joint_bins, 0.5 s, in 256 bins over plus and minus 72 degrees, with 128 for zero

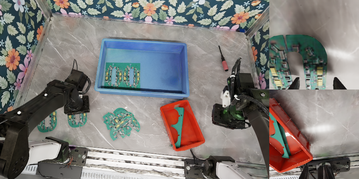R joints 4 67 61 -83 -1 13, 170 -293 153, -1 0 -100, -16 -99 0, 17. L joints -12 79 38 -48 1 -27, 195 264 23, 0 -1 -100, 26 -97 1, 47. Camera -10 16 824, 38 2 -92, 10 -99 2

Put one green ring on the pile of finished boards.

128 128 128 128 128 128 49 128 131 125 134 128 128 130
